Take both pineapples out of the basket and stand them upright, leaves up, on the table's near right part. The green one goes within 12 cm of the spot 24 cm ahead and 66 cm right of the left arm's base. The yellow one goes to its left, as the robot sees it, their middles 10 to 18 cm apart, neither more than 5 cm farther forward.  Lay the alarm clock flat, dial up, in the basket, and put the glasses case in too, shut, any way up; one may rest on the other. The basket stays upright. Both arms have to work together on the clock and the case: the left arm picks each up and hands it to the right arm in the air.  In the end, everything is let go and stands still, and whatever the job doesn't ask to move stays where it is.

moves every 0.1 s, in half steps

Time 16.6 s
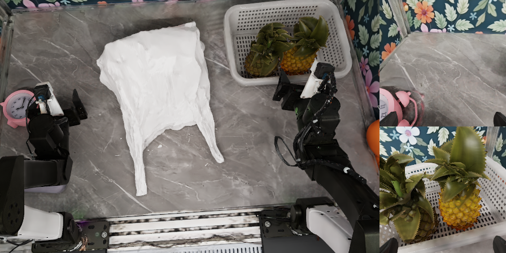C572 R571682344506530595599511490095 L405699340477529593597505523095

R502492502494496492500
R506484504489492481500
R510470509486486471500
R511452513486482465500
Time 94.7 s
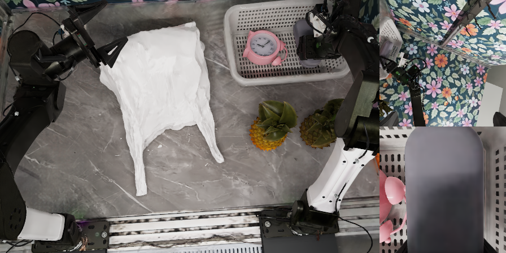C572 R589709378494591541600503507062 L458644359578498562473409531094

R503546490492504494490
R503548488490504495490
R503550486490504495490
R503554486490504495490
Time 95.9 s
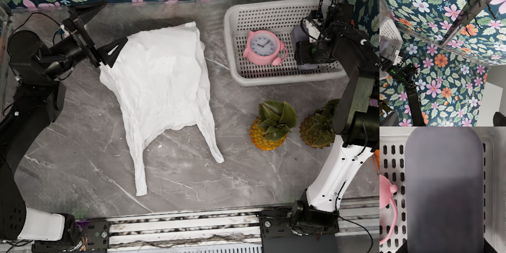C572 R590715378497592540600500507062 L458644359578498562473409531094

R501510490494504500490
R500504492
R500502494
R498502496
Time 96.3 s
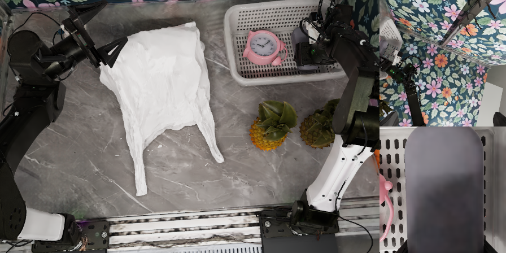C572 R590716377498592538600500506062 L458644359578498562473409531094

hold
hold
hold
hold
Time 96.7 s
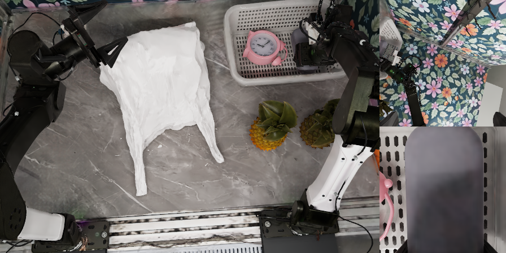C572 R590716377498593537600500505062 L458644359578498562473409531094

hold
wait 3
R500498502502498500519
R500498502502500500519
R500498502502498500517
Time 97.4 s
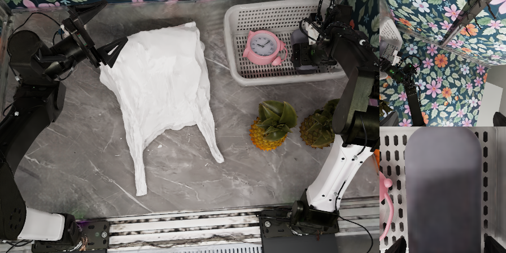C572 R590717377498593537600500505079 L458644359578498562473409531094

hold
hold
hold
R500468498
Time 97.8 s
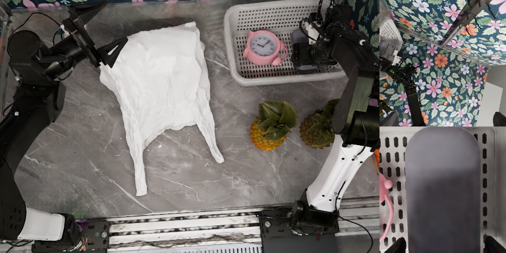C572 R590716377498593538600500505079 L458644359578498562473409531094

R500440496
R500402492500500500506
R501370488502500500506
R501346478
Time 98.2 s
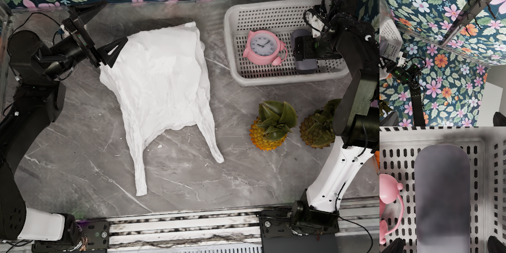C572 R590707378498592538600500505084 L458644359578498562473409531094

R500340468
R500346460
R499356452494498502500
R496404454490498503500
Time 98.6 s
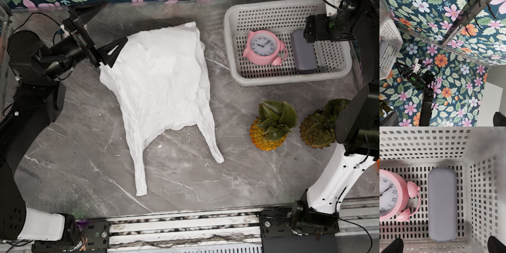C572 R590684378498591542600499506084 L458644359578498562473409531094

R494448456490498503500
R496482460490500503500
R500490468492500502500
R501488474
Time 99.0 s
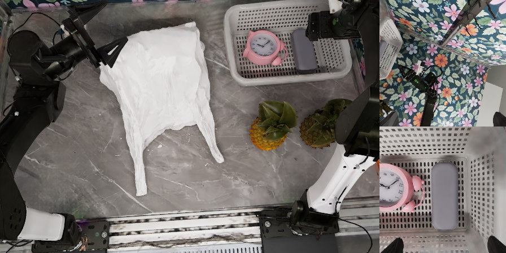C572 R589681375497592539600500506084 L458644359578498562473409531094

R501486478
R503484482
R503486488
R504494494
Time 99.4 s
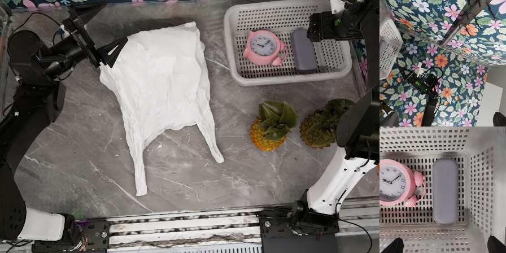C572 R589678373497592539600500506084 L458644359578498562473409531094

R504502498
R502506500
R500506502
R500506502
R500504502
R500504502
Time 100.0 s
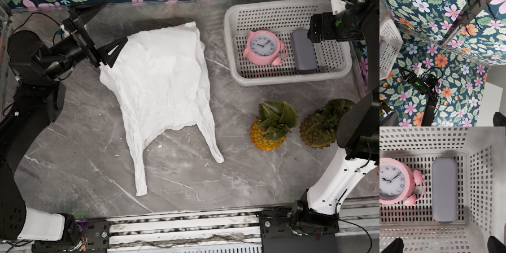C572 R589679372497592538600501506084 L458644359578498562473409531094

hold
hold
hold
hold
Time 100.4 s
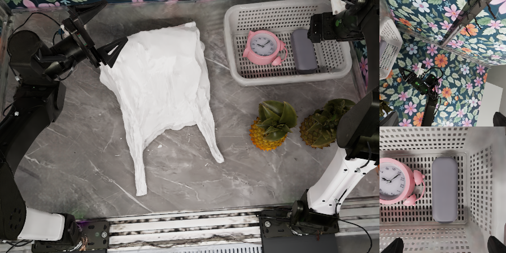C572 R589679372497592538600501506084 L458644359578498562473409531094

hold
hold
hold
hold
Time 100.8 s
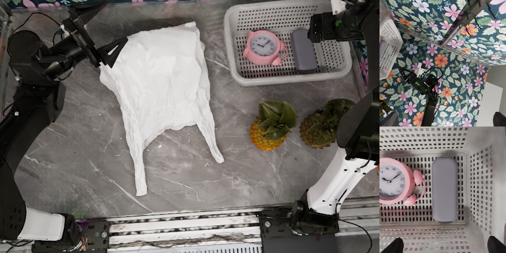C572 R589679372497592538600501506084 L458644359578498562473409531094

hold
hold
hold
hold
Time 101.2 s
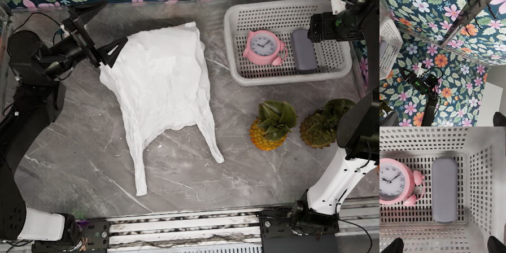C572 R589678373497592538600500506084 L458644359578498562473409531094

done
